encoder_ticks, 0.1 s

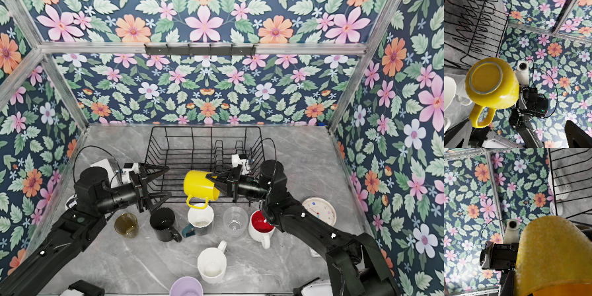R joints 24 79 41 34 -49 96, 299 -30 254, 29 96 -6, -16 -1 -99, 7. L joints -19 57 40 4 40 -93, 273 94 271, 48 -85 -20, 27 -7 96, 95. Camera -115 -57 900, 63 -1 -78, -1 -100 1
2326,2947,2511,2437,1492,3142,7,1829,2696,2501,2089,2508,991,95

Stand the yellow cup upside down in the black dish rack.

2328,2927,2517,2519,1475,3136,0,1829,2695,2500,2089,2508,991,95
